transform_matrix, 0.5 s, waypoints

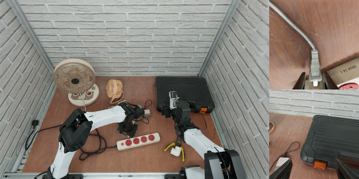R 378 -256 153, 90 13 -42, 16 -99 3, 75. L 241 -19 26, -6 -3 -100, -33 -94 5, 29. Camera -110 -55 881, 63 0 -78, 0 -100 0
right matrix: 0.409 0.157 0.899 0.378 0.093 -0.987 0.130 -0.256 0.908 0.030 -0.418 0.153; gripper: 0.075
left matrix: 0.941 -0.332 -0.065 0.241 -0.334 -0.942 -0.027 -0.019 -0.052 0.047 -0.998 0.026; gripper: 0.029

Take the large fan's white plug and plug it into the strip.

right matrix: 0.409 0.158 0.899 0.378 0.093 -0.987 0.131 -0.256 0.908 0.030 -0.418 0.153; gripper: 0.074
left matrix: 0.941 -0.331 -0.074 0.241 -0.333 -0.942 -0.027 -0.019 -0.060 0.050 -0.997 0.026; gripper: 0.000
